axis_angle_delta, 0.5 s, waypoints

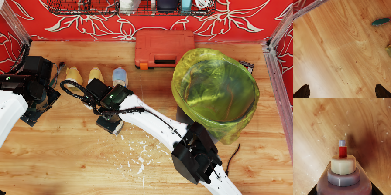R 317 128 74, 13 24 -96, 89 -45 1, 55. L 323 349 168, 22 38 -90, 87 -50 0, 80. Camera 12 -24 838, 46 3 -89, 2 -100 -2

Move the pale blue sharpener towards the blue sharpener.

right position: 1.7 0.3 -1.2; rotation: 0.41 -0.29 -0.86 2.9; gripper: 1.4
left position: 0.0 0.0 0.0; rotation: 0.06 1.00 -0.01 0.1; gripper: 8.1
